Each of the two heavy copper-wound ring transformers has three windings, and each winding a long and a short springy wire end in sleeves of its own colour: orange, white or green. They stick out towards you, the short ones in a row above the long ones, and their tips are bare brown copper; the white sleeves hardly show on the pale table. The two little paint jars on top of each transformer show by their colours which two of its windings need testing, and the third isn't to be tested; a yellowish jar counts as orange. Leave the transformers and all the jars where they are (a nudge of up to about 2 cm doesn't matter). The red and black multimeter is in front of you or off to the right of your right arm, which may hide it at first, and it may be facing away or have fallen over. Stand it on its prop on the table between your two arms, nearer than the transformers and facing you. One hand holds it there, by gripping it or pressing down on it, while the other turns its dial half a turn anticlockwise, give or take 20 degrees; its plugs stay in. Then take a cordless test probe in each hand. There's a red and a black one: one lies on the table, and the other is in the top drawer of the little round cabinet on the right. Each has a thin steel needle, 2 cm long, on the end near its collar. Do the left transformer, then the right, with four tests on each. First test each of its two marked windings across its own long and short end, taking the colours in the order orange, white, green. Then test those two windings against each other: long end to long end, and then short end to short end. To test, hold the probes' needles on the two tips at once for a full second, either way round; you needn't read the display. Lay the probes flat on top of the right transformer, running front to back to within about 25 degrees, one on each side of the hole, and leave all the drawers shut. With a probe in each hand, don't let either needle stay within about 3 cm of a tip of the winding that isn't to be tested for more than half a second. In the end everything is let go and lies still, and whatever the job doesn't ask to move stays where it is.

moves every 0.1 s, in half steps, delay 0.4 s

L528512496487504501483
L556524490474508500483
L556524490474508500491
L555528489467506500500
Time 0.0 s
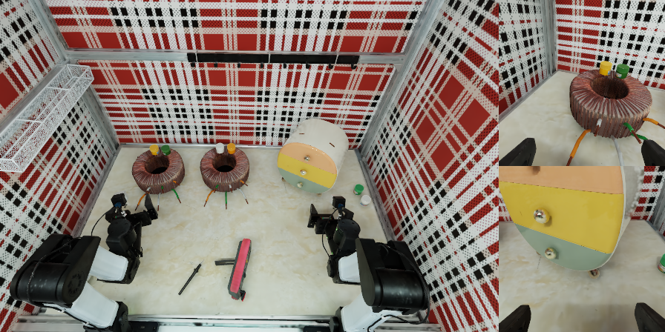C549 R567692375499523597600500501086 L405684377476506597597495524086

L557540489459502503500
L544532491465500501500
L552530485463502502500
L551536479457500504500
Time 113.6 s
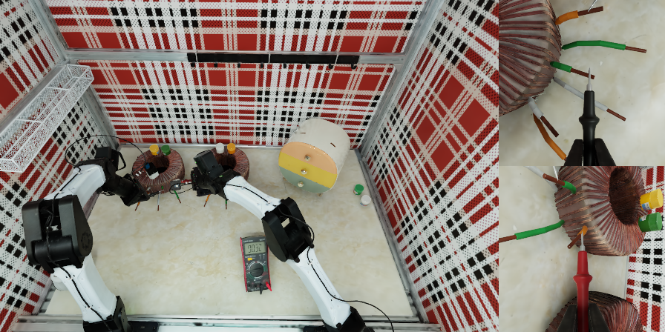C549 R448694403443564551485431571008 L411697385537589528563499422008

R501528502 L499520506
R501526502 L499518506
R501526502 L498516504
R501524502 L499518503
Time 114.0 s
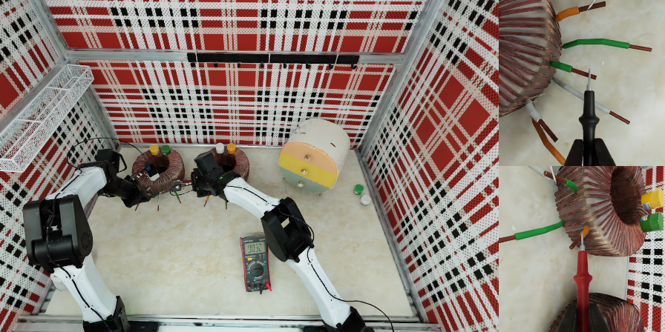C549 R448695403442563551486430570008 L411699385536589529563500422008

R501524502 L499518503
R503524501 L498516501
R503524501 L497510499
R502516499 L496506498
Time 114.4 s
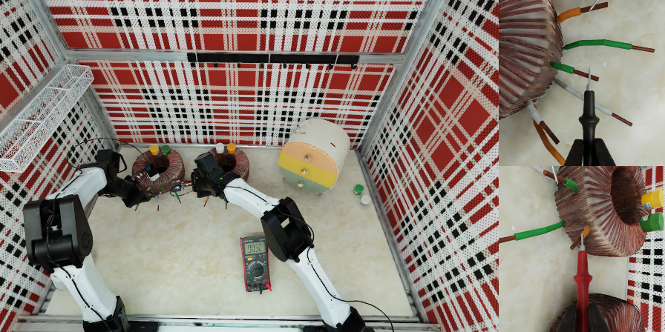C549 R448696403442563551486430570008 L411699385536588530563500422008

R499508498 L496506498
R501508497 L496506498
R501508497 L496506498
R501508497 L496504498
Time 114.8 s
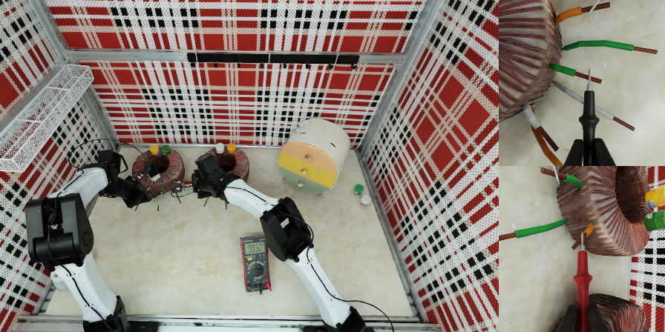C549 R448697403442563552486430570008 L411700386537588529563499422008

R501506497 L496504498
R501506497 L496504498
R501504497 L496504498
R501504497 L496502498
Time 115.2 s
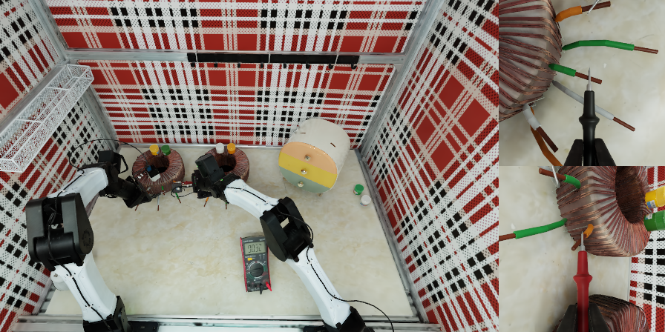C549 R448698403441563551486430570008 L411701386537588529563499422008

R502504499
R502504499
R502502499
hold
hold
R503502498
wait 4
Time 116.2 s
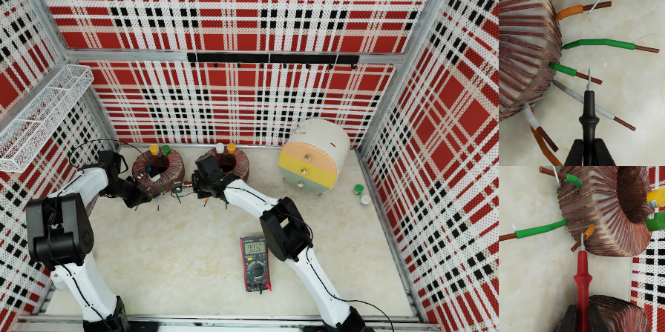C549 R448698403442563551486430570008 L411701386537588529563499422008

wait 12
R500470500 L500480500
R500444500 L500462500
R513420501493500500493 L507444500
R523400502488502503493 L518432498
R550408504484502505493 L532434494502504496493
R570422505481504507493 L543434494506506494493
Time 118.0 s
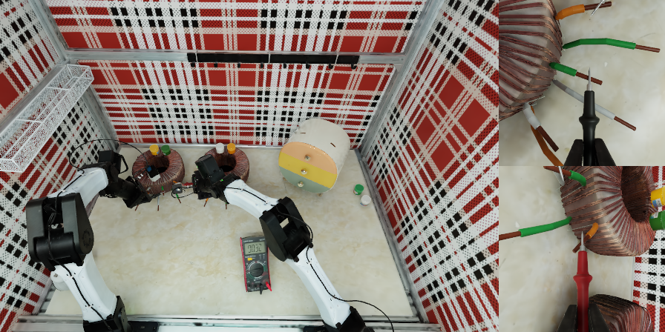C549 R448699403442564550485431571008 L411701386536589529563499422008

R582428502480504510493 L547432496508506495493
R555426500490502514493 L538432500510504494493
R550424496494500516493 L548432500513504494493
R552424500495500518493 L558436498515502493493
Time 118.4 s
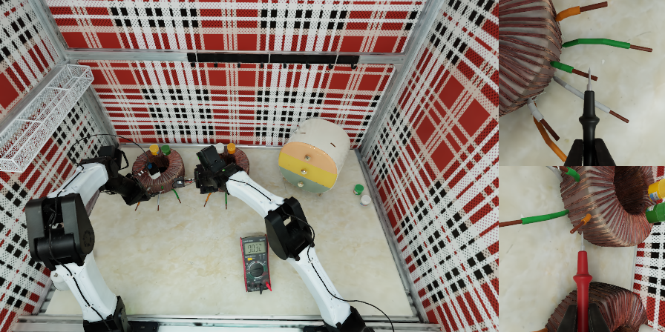C549 R454693403446571545483438577008 L412698385534591525563498422008

R560428497494498516493 L572440494515504493493
R542428502498496516493 L562446493513504491493
R550430508501498516493 L558458491512502492493
R553434504500496514493 L561466492512500492493
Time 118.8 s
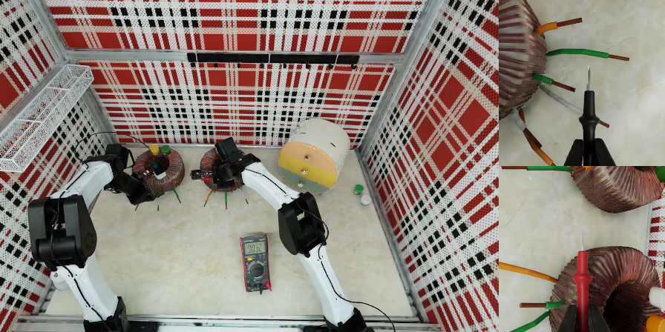C549 R469691403450577539486448584008 L417695383534591522561497421008

R565438501497496514493 L570468491512502492493
R544434502501494513493 L561464499513502491493
R550438504501496513493 L557464504515502490493
R553444501500494514493 L556468502515500490493
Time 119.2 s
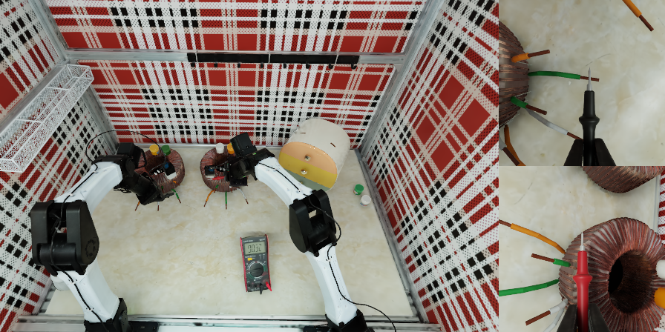C549 R480690403450580534489455589008 L426693381535591521558497419008

R564448499497494514493 L560472497513502491493
R545448500500494514493 L553466501513502491493
R546450501499496513493 L550468504515502490493
R539454498499494513493 L542472506515500490493
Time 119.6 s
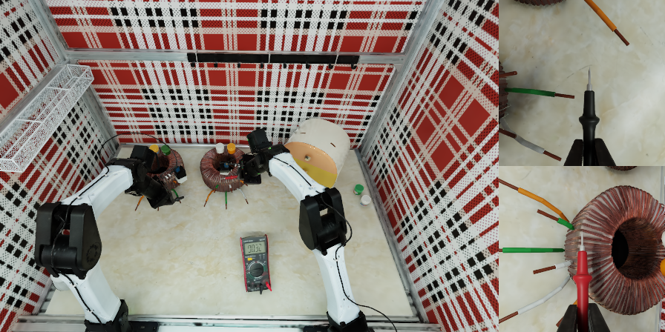C549 R492688403450581530491461592008 L435694378535592520557496418008

R535456499498494511493 L540476503515500490493
R527454502500494512493 L539472506515502490493
R520452509503494512493 L534466509514502489493
R509464511503496512493 L528466510516502488493
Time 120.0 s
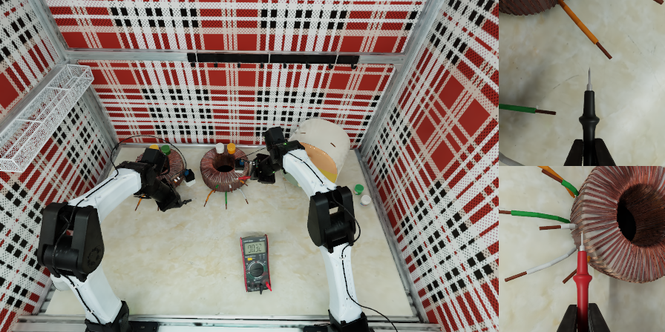C549 R504689403450583524493468595008 L441696377534592519556496417008

R499474510503496512493 L524472511514502489493
R492484510502496511493 L523476509514502489493
R493490512502496511493 L524474508514502489493
R494494513502496511493 L524476508512504490493
